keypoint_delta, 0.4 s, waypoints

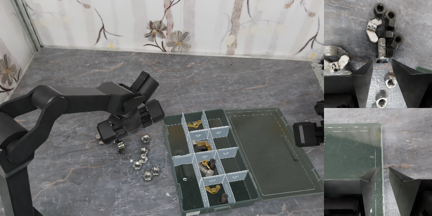R 416 636 434, -20 85 48, 98 14 16, 22. L -85 673 489, 1 92 38, 91 -17 38, 35. Camera 701, 0 76 64, 100 0 0

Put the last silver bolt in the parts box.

R500500500496500499504501500 L499502500488503495515499507
